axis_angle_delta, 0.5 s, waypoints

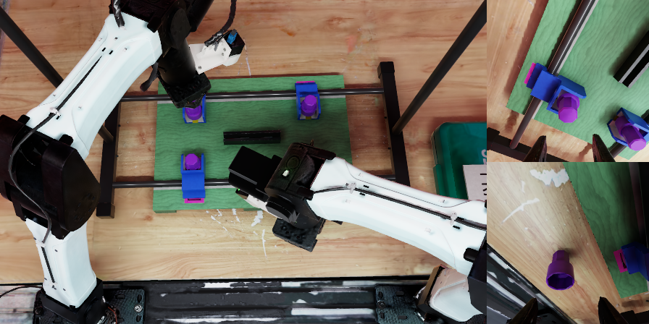R 137 -84 82, -4 -16 -99, 90 -44 4, 54. L 366 119 131, 4 -4 -100, -87 -50 -2, 37. Camera -7 3 846, 32 3 -95, -1 -100 -3

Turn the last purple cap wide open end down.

right position: -0.8 -0.1 0.0; rotation: 0.34 0.93 0.14 2.0; gripper: 5.4
left position: 0.0 0.0 0.0; rotation: -0.14 -0.52 0.84 0.2; gripper: 3.8
